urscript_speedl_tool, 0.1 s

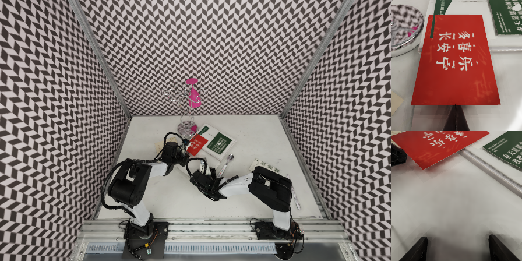R 36 851 397, -9 57 82, 99 -7 16, 65. L -64 834 494, 48 61 63, 79 1 -61, 0. Camera 881, -1 78 63, 100 1 0

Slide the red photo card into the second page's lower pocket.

speedl(in_tool([0.000, 0.000, 0.000, 0.00, 0.00, 0.00]), a=5) # right
rq_move(77) # right
speedl(in_tool([0.015, 0.001, 0.022, 0.00, 0.00, 0.00]), a=5) # left
rq_move(255) # left
